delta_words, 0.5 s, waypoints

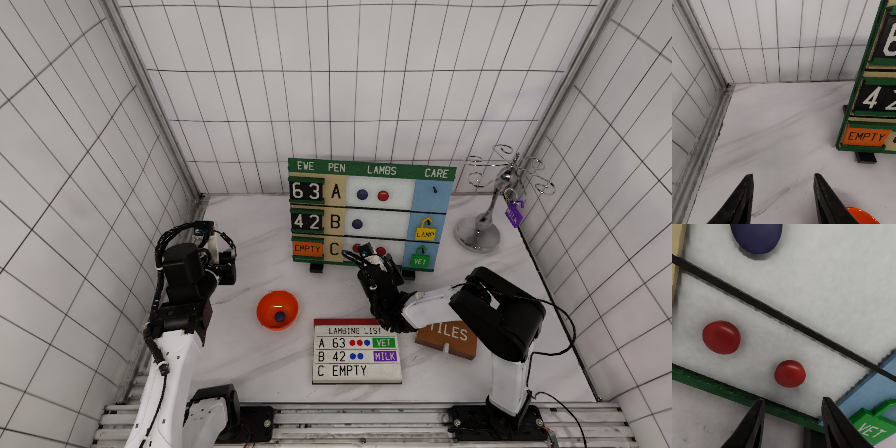R 124 788 531, 10 32 94, 87 -49 7, 43. L -272 642 458, 1 43 90, 100 0 -1, 44. Camera 885, 0 76 65, 100 1 0

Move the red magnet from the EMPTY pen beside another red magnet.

R down 12 away 31 tipaway 0 open 1 L right 0 open 1
